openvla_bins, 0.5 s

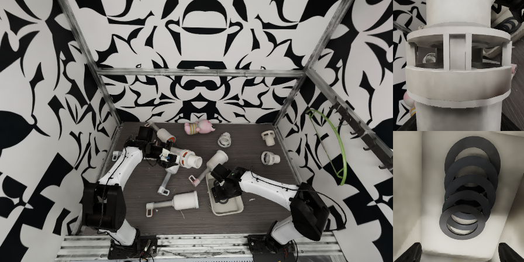R 137 325 840, -6 59 81, 96 -20 21, 80. L -92 121 810, 82 23 53, -24 97 -5, 71. Camera 900, 4 -65 -76

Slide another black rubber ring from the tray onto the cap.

128 138 139 129 130 130 233 128 128 128 128 128 128 166
